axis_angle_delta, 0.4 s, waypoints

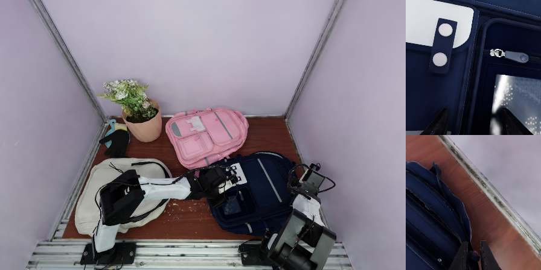R 252 -492 69, 52 -41 -75, -60 -80 2, 12. L 230 -145 46, 24 -52 -82, -92 -39 -2, 57. Camera -120 -71 876, 64 2 -77, 1 -100 -1

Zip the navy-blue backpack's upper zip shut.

right position: 4.8 -0.7 0.2; rotation: 0.00 -0.09 1.00 19.5; gripper: 0.0
left position: -1.1 1.2 -2.5; rotation: 0.80 0.59 -0.09 5.1; gripper: 5.6
